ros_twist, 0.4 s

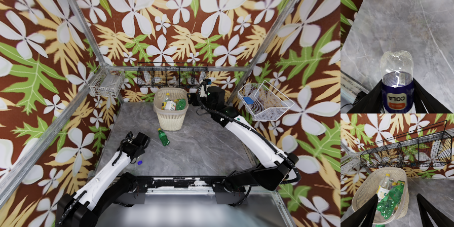R 430 -82 382, 89 35 -30, 26 -92 -29, 78. L 188 299 96, 33 31 -89, 47 -87 -13, 55. Camera -48 64 797, 63 0 -78, 0 -100 0

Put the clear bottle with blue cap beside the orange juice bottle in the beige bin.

right_twist: {linear: {x: -0.028, y: -0.079, z: -0.001}, angular: {x: -0.10, y: 0.01, z: 0.01}}
right_gripper: {position: 0.090}
left_twist: {linear: {x: 0.016, y: -0.019, z: 0.137}, angular: {x: -0.08, y: -0.10, z: -0.15}}
left_gripper: {position: 0.014}
